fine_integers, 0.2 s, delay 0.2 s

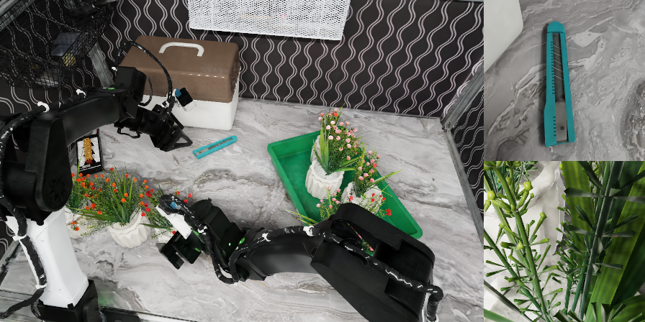R 220 176 54, 35 77 -54, 91 -41 0, 99. L 462 214 113, 39 -56 -73, -81 -59 1, 61. Camera -75 -21 720, 61 9 -79, 14 -99 0
21994,17622,5428,-19982,-12868,-10913,9945,46198,21413,11254,23521,-11967,9242,6134

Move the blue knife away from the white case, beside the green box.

20234,13678,8025,-20016,-12843,-10848,10000,49200,17855,9105,24443,-11835,8380,6016
